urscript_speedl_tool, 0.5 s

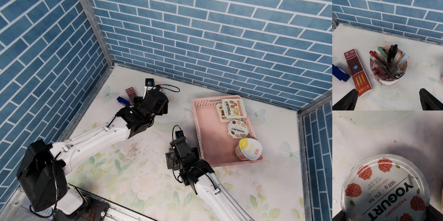R 62 705 149, -9 90 42, 98 1 19, 86. L -60 587 369, 5 59 80, 100 -1 -5, 91. Camera 752, 0 88 47, 100 0 0

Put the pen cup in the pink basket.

speedl(in_tool([-0.005, 0.019, -0.045, -0.04, -0.11, 0.01]), a=5) # right
rq_move(130) # right
speedl(in_tool([0.000, 0.000, 0.000, 0.00, 0.00, 0.00]), a=5) # left
rq_move(0) # left
